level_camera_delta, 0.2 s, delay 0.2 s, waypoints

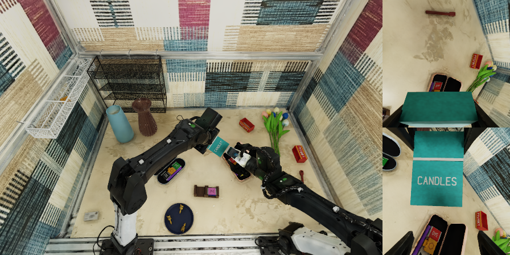R 181 702 429, -46 44 77, 55 -54 64, 79. L 66 674 487, 24 82 52, 57 -55 62, 69. Camera 875, -1 77 63, 100 1 0

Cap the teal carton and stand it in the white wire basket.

R529514494493509501478 L435463484507493514494
